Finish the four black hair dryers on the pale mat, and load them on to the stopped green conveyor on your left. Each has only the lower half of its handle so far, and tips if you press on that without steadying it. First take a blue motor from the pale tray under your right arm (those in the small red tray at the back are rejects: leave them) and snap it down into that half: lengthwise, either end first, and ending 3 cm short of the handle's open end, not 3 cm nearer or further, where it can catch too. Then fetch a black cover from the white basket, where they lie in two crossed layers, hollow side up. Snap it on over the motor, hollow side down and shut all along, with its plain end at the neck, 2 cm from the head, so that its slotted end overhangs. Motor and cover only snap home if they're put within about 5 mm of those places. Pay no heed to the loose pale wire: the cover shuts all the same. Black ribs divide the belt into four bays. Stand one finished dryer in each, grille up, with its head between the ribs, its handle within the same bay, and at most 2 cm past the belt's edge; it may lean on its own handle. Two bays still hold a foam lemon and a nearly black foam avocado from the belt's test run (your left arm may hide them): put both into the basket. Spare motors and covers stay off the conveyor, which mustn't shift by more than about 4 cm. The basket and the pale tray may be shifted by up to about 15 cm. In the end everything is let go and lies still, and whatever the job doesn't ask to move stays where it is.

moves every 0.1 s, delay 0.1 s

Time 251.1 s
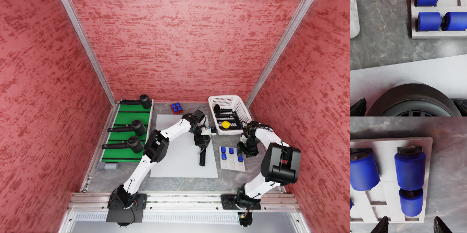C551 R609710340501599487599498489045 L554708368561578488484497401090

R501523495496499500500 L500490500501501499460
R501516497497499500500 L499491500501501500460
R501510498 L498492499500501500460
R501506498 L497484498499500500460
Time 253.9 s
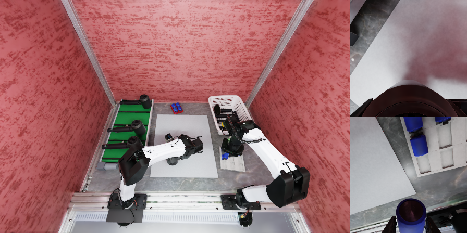C551 R570686334497600493590499457028 L494698334462584539579507561074

R423499541498524506490 L480509506515488505490
R424501538499521505490 L489508509510494505490
R425504534498518504490 L492508507507497506490
R425508530498516504490 L491509506505499508490
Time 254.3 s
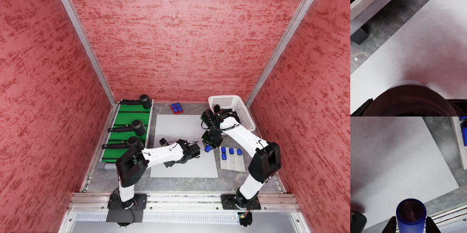C551 R550689345496599489583497444028 L492700334460581543572499569074

R425511527497515503490 L490511505503500509490
R425515524498513504490 L488513503502500510490
R424518522499511504490 L488515503502500510490
R443519513500509504490 L487514502501500511490
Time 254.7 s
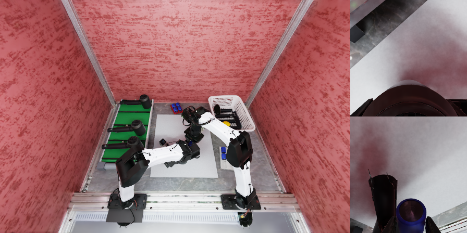C551 R524698356494599487576496436028 L492702334461581544572496570074

R461518506500507503490 L487513502501501511490
R481508501500506503490 L487510502501501511490
R487499503501504504490 L487508502501501511490
R488495504502503505490 L489506503501501511490
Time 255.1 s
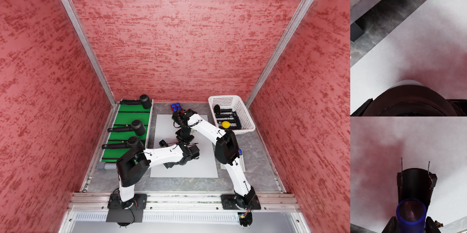C551 R517704357495599485574493433028 L491704334461581544571497570074

R488494503502502505490 L489506503501501511490
R488494503502502504490 L489506503501501511490
R489494503502502504490 L489505503501501511490
R490495502502501504490 L490504502501501509490
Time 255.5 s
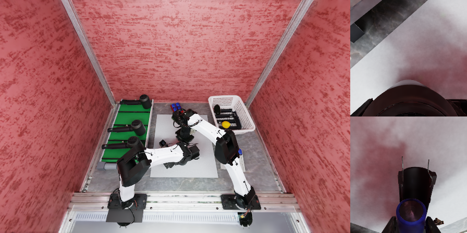C551 R517704357494599485573495432028 L491705334459580544572498570074

R493497500 L491500501501500507490
R495498499 L493498500501500504490
R498498499 L495498499
R500498499 L497500499
